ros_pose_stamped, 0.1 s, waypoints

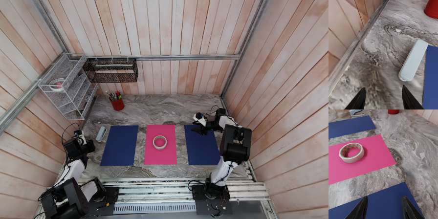R 363 -254 104, 29 81 -51, 94 -35 -1, 53. L 275 433 79, 76 27 -60, 34 -94 0, 53. Camera -135 -60 890, 64 0 -77, -2 -100 -1
right_pose: {position: {x: 0.3631, y: -0.2536, z: 0.1044}, orientation: {x: -0.715, y: -0.494, z: -0.402, w: 0.286}}
right_gripper: {position: 0.0530}
left_pose: {position: {x: 0.2752, y: 0.4328, z: 0.0790}, orientation: {x: -0.880, y: -0.153, z: -0.442, w: 0.077}}
left_gripper: {position: 0.0532}

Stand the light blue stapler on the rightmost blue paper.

right_pose: {position: {x: 0.3621, y: -0.2536, z: 0.1043}, orientation: {x: -0.716, y: -0.494, z: -0.401, w: 0.287}}
right_gripper: {position: 0.0538}
left_pose: {position: {x: 0.2827, y: 0.4027, z: 0.0790}, orientation: {x: -0.894, y: -0.008, z: -0.448, w: 0.003}}
left_gripper: {position: 0.0537}
